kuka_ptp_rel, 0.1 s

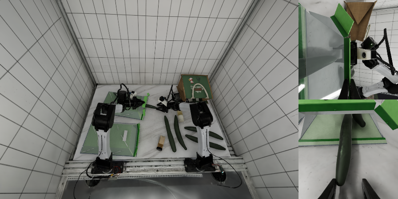R joints 13 131 79 4 -54 -40, 459 -50 23, 18 87 -45, 98 -22 -3, 40. L joints -9 123 69 24 65 -58, 452 76 97, 21 -95 -21, -3 -22 98, 1. Camera -137 67 909, 61 -4 -79, -2 -100 3

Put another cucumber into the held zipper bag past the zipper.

R: PTP_REL {A1 0.09, A2 0.15, A3 0.29, A4 -0.12, A5 -0.12, A6 0.01}
L: GRIP(0.0)
